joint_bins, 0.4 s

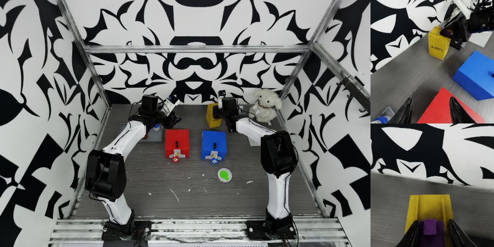R joints 18 123 93 -2 7 4, 590 -128 148, 85 16 -51, 19 -98 1, 38. L joints -13 100 81 -17 29 20, 460 107 221, 55 -65 -53, -76 -65 0, 46. Camera -128 72 892, 63 -1 -78, -1 -100 1

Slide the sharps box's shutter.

129 109 120 116 129 128 109 128 128 128 128 128 128 131
